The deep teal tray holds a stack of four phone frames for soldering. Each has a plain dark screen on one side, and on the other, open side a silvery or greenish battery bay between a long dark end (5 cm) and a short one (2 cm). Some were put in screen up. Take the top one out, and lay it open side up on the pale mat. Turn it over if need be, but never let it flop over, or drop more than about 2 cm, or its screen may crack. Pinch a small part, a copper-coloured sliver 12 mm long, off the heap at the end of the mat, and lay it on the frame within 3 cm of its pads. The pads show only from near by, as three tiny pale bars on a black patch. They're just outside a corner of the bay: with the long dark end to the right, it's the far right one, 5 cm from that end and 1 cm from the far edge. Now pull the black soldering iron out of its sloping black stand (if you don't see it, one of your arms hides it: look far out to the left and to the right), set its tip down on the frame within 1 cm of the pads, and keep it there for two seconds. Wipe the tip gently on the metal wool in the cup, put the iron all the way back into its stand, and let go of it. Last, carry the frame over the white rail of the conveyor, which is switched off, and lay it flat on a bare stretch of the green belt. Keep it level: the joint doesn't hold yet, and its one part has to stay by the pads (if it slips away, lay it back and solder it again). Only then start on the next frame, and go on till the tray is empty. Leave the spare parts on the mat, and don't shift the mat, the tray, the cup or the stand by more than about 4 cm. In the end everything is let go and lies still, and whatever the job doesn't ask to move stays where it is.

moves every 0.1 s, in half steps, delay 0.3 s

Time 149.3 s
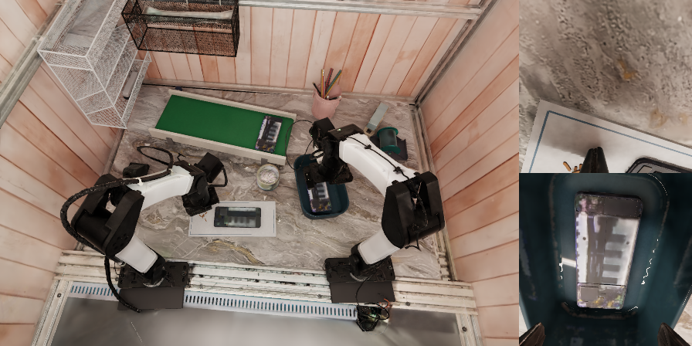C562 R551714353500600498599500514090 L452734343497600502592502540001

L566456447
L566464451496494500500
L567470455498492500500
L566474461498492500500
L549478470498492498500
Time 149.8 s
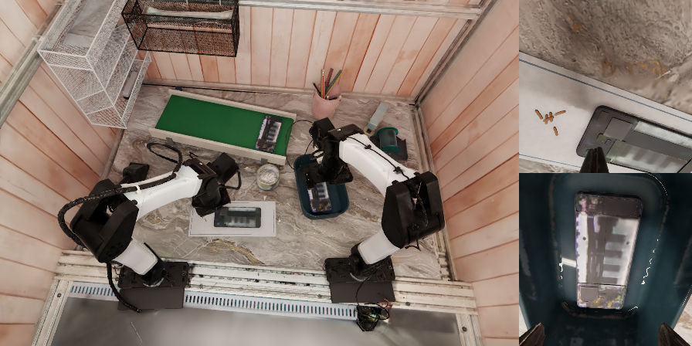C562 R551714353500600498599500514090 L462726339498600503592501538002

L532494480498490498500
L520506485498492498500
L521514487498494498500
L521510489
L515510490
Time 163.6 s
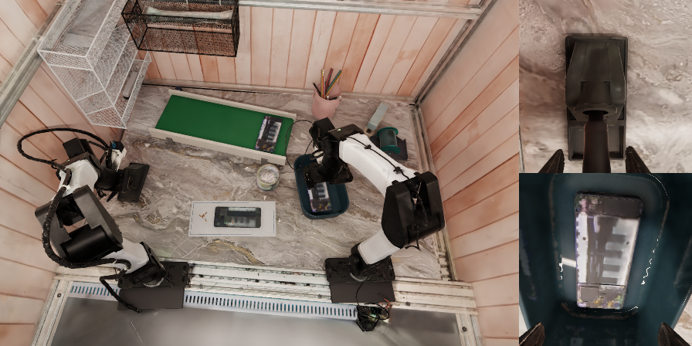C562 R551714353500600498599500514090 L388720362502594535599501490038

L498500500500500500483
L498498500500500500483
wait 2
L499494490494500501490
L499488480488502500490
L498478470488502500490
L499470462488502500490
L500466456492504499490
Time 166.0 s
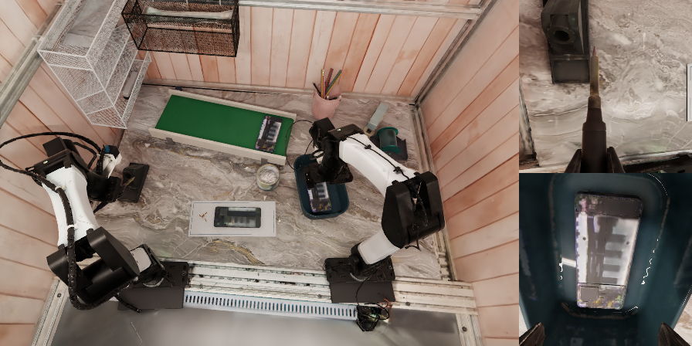C562 R551714353500600498599500514090 L397698343506597523599498485019

L582462492494496501490
L581464488496496500490
L583468484498496502490
L582472480498496502490
L579476472500498502490
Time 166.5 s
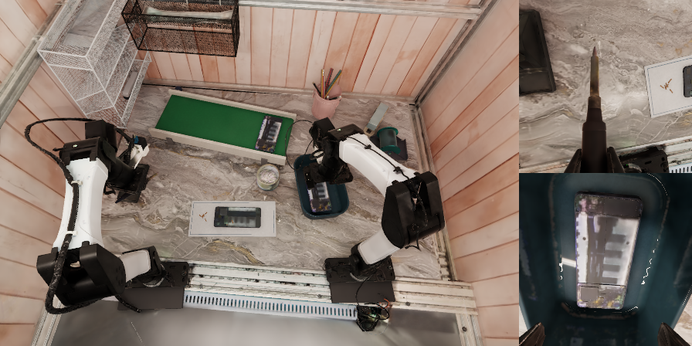C562 R551714353500600498599500514090 L415693346507598517597497477019

L577480468500496502490
L574484464502498502490
L547486472502494502490
L542494466502494502490
L543502460502496502490
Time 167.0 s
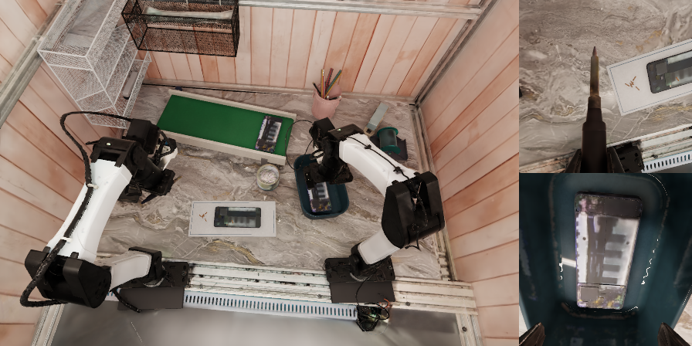C562 R551714353500600498599500514090 L435691342507599514595498469019

L560510448502502504490
L541508461
L534512464504496501490
L533516460506496499490
L545524444508502499490
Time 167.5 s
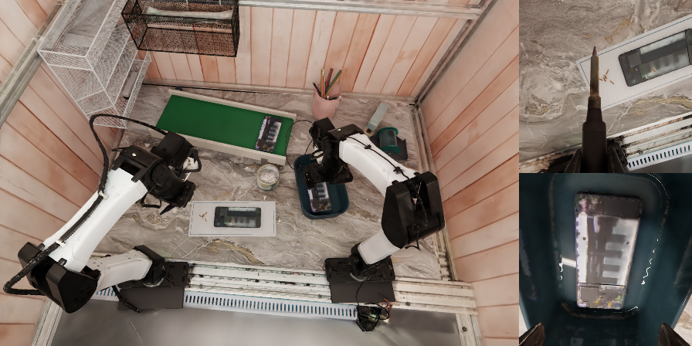C562 R551714353500600498599500514090 L448692334506599513593499463019

L533514460506500499490
L530516464508496497490
L529522462510496497490
L536530447508502497490
L525520461508500497490
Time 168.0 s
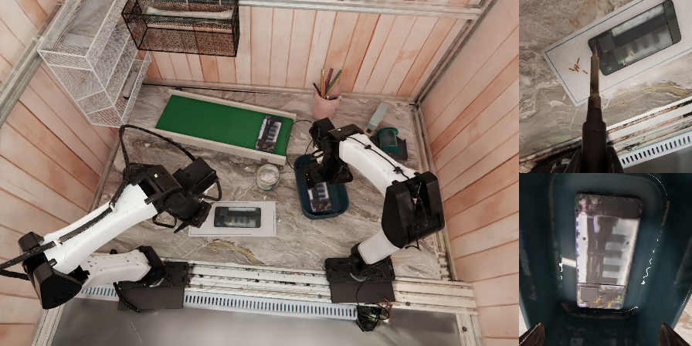C562 R551714353500600498599500514090 L456697325506599514590501457019

L519520475507496495490
L514526484507494495490
L512530482508496497490
L512524484508498497490
L507518495507498495490
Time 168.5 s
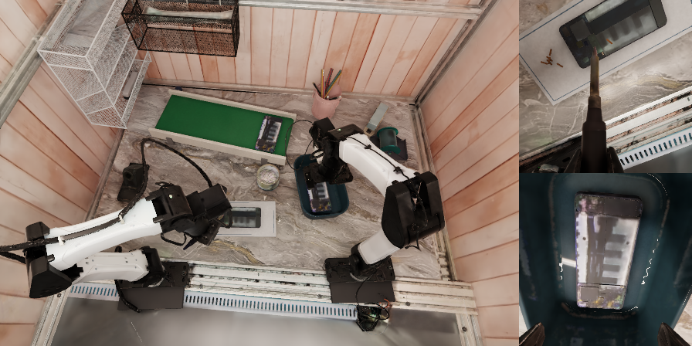C562 R551714353500600498599500514090 L462703316506599515588502453019

L502518502506496497490
L497516506504496498490
L497514504
L497514504
L496514502504498500490
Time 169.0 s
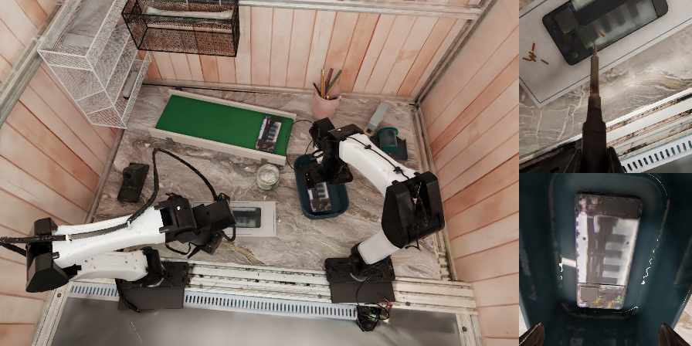C562 R551714353500600498599500514090 L464709312506599516588502452019

L497510504
L497504504
L497500504
L495498505
L495498505
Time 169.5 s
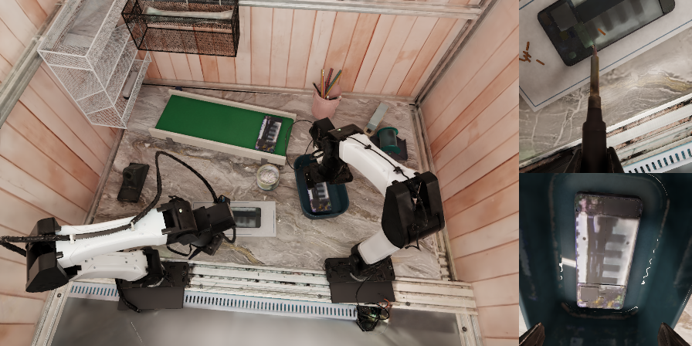C562 R551714353500600498599500514090 L464712312506599516588502452019

L492498503
L494498503
L496498502
hold
hold
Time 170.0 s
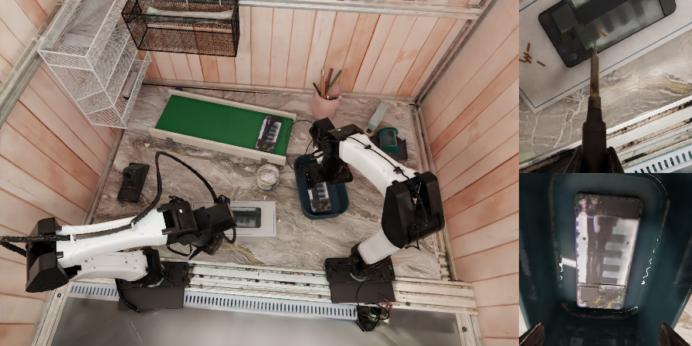C562 R551714353500600498599500514090 L464712313506598517588502453019

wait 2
L500508498
L502516500500500498490
L504524500
L508524501
L512514502
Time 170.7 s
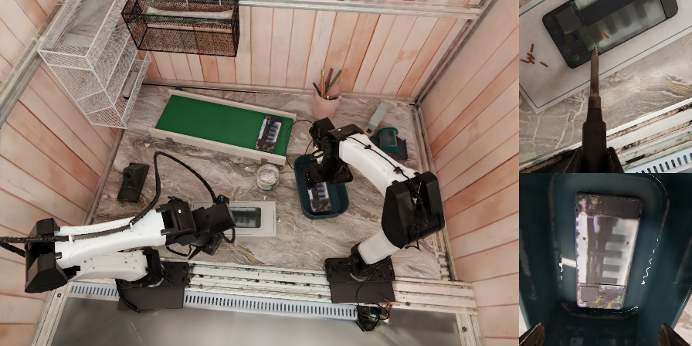C562 R551714353500600498599500514090 L463712313506598518588503453019

L512512502
L510512501
L506516499
L504516498500500500490
L503514496
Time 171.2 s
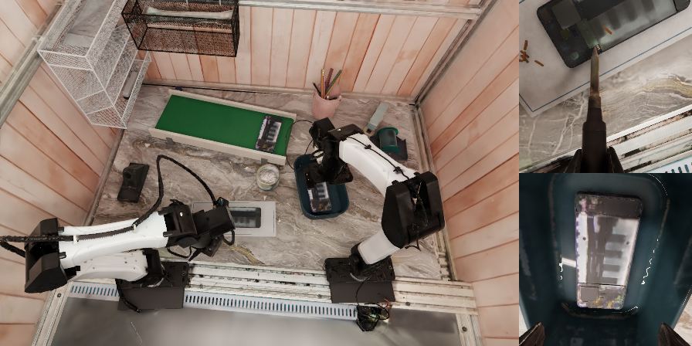C562 R551714353500600498599500514090 L463716313506598518588503453019

L505510495
L506508497
L506506499
L506506499
L504506500
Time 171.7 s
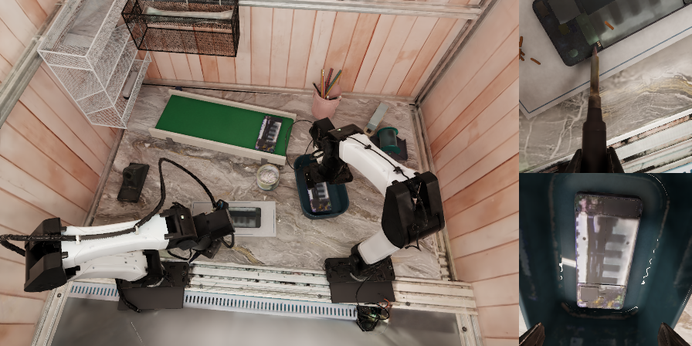C562 R551714353500600498599500514090 L462719312506598518588503454019

L504506500
L504506498
L504506498
L501504496
L501504496
L499504494
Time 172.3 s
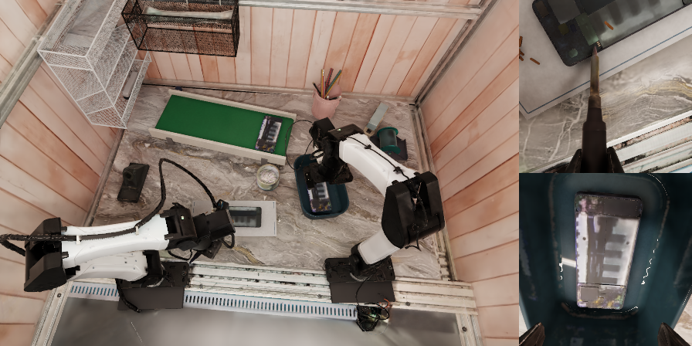C562 R551714353500600498599500514090 L463719313507598519589503454019

L497502494
L498502496
L495502495
L495506495
L495508495
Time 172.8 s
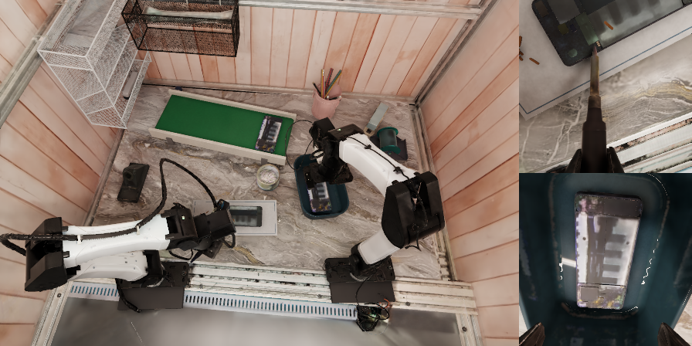C562 R551714353500600498599500514090 L463719313507598520589503454019

L495508495
L495508495
L495506493
L493506493
L493506493
L493506495
L495506495
L495506495
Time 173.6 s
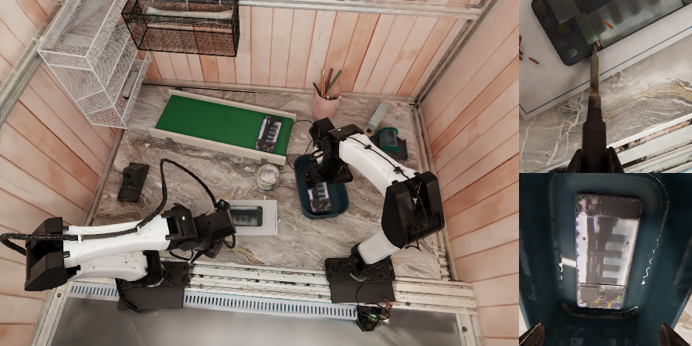C562 R551714353500600498599500514090 L463719313507598520589503454019

L495504495
L495504495
L495504495
L495504495
L495504495
L495504495
L495504495
L495504495
L495502495
L495502495
L495502495
L495502495
L497502494
L498502496
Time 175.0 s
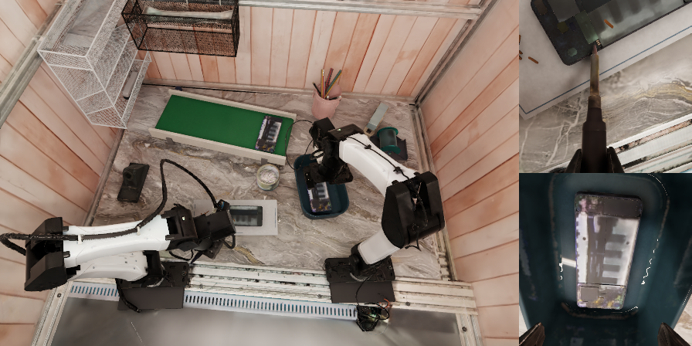C562 R551714353500600498599500514090 L463720313507598520589503454019

L498502496
L498502496
hold
hold
hold
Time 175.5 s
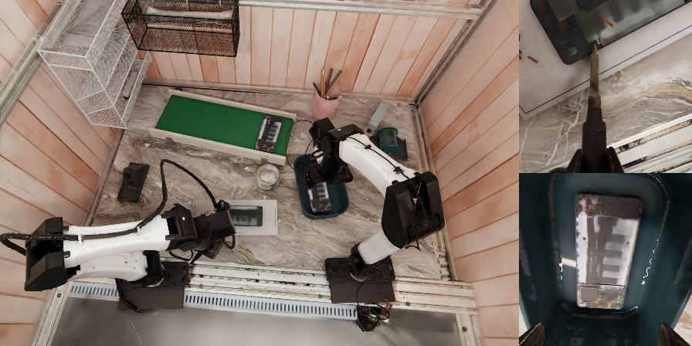C562 R551714353500600498599500514090 L463720313507598520589503454019

hold
hold
hold
hold
hold
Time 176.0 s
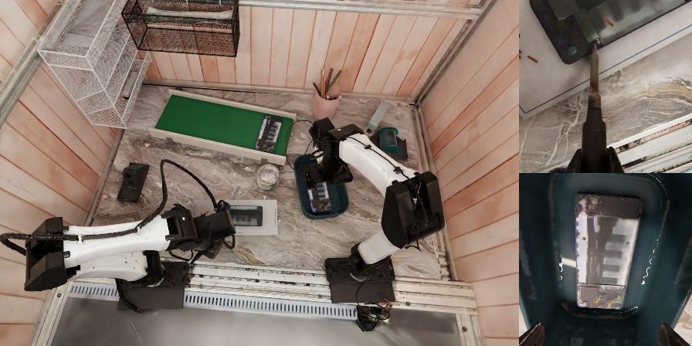C562 R551714353500600498599500514090 L463720313507598520589503454019

hold
hold
hold
hold
L510478501499504494490
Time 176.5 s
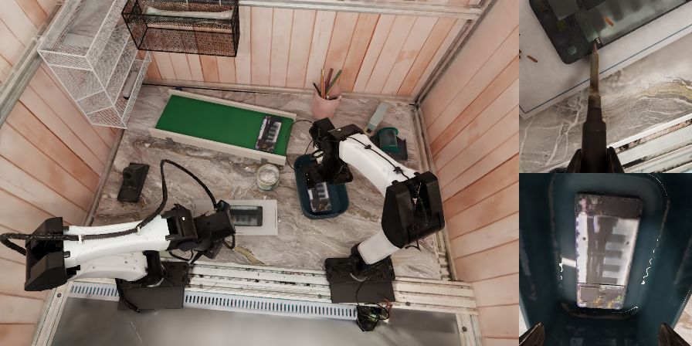C562 R551714353500600498599500514090 L463720313507598520589503454019

L518456502502506488490
L530428514501512490490
L540404533501516492490
L559406569507514495490
L564426593510512499490
L559448597510512503490
L557454602512514502490
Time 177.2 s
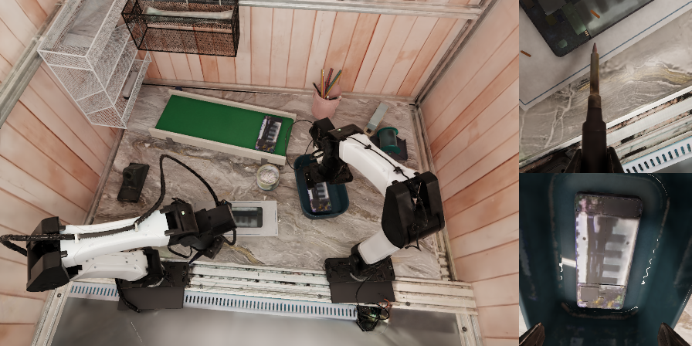C562 R551714353500600498599500514090 L466714311508599510586498450019

L559450603514516500490
L562448605516516498490
L562448607516516500490
L558450606514516502490
L558452606514516502490
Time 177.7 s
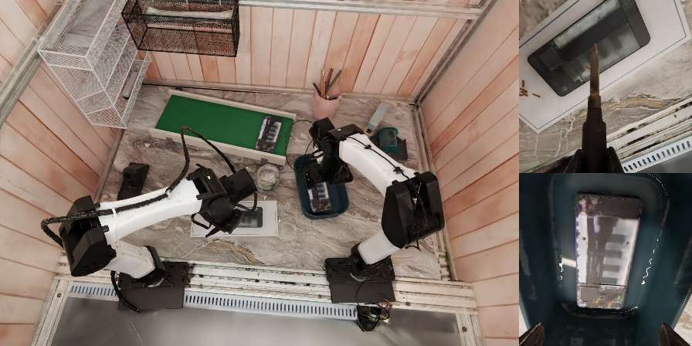C562 R551714353500600498599500514090 L476708324504600503584498446019

L553454604514516502490
L549454603515514504490
L547454599515514504490
L533460583515512504490
L523474572517510504490
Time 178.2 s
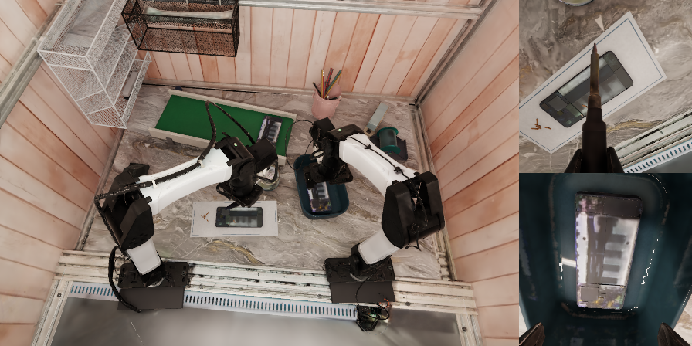C562 R551714353500600498599500514090 L489704339502600498580498440019

L516484562517508504490
L518488562518506502490
L518488564518506500490
L513484559520504499490
L506484550520502498490
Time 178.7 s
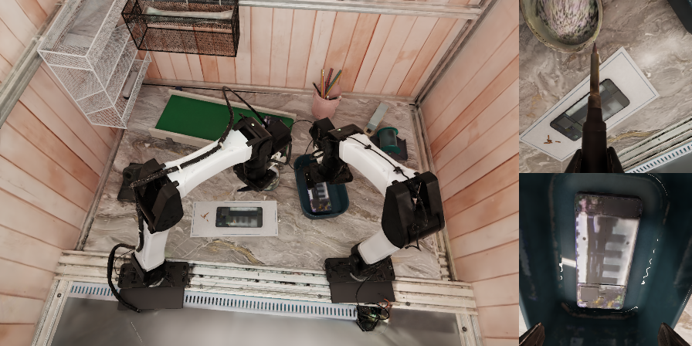C562 R551714353500600498599500514090 L497703348499600496576498435019

L501488542522502499490
L499492540520502499490
L499498538520502499490
L501500540522502499490
L501500540522500499490
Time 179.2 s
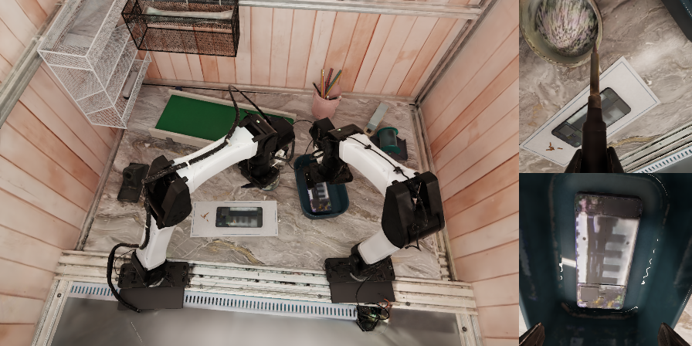C562 R551714353500600498599500514090 L499705351499600494575497434019

L501492538522502497490
L503486536520502498490
L503484536520502498490
L503484536520502498490
L503484536520502498490
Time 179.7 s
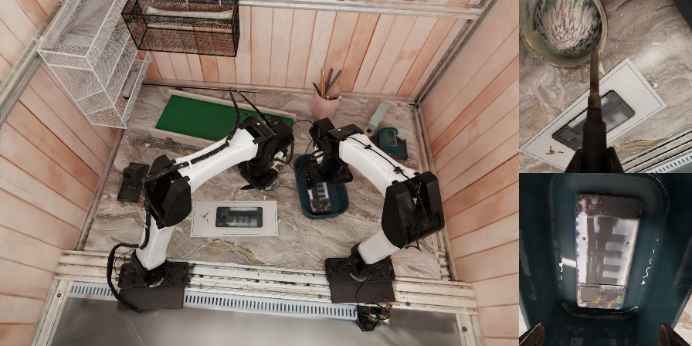C562 R551714353500600498599500514090 L498708351498600495575498434019

L502484534520502498490
L502484532518500498490
L502484530518500498490
L501484522512498499490
L499484508506498499490
L500484502
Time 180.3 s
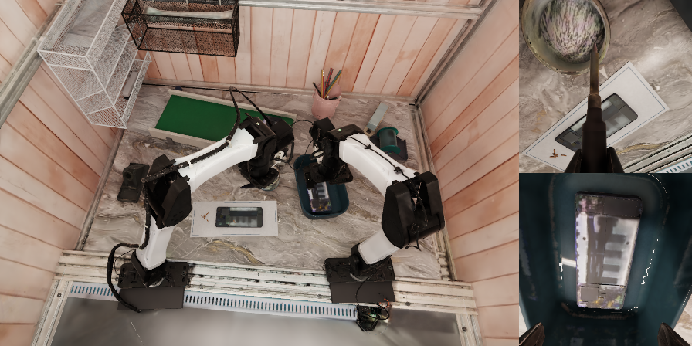C562 R551714353500600498599500514090 L498708353498600498574500433019

L500486498
L500490496
L497494494
L497500494
L499502494
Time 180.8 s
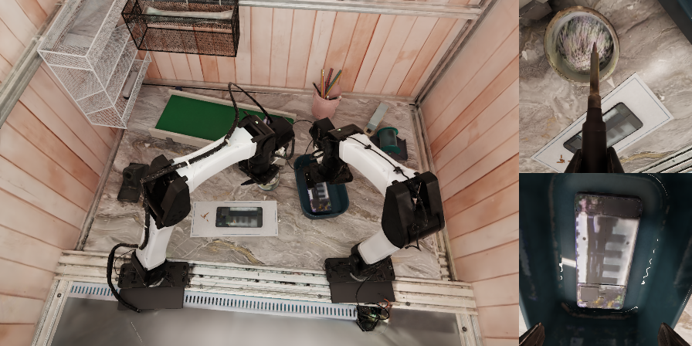C562 R551714353500600498599500514090 L499706356499600504575503433019

L500504496
L500504496
L502502498
hold
hold
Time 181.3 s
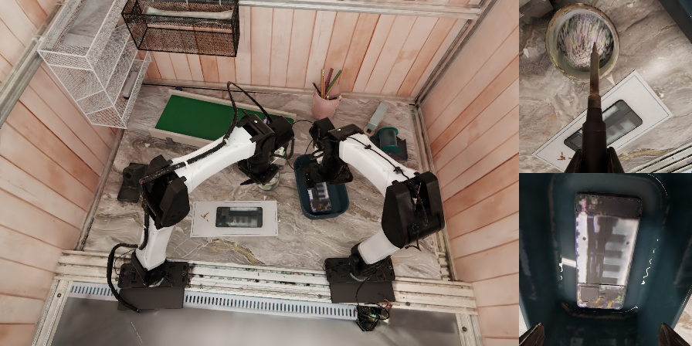C562 R551714353500600498599500514090 L498705356499600503575503433019

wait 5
L500514500
L500524500502502500490
L494528501
L488530501
L487516508
L485508512
L480508517
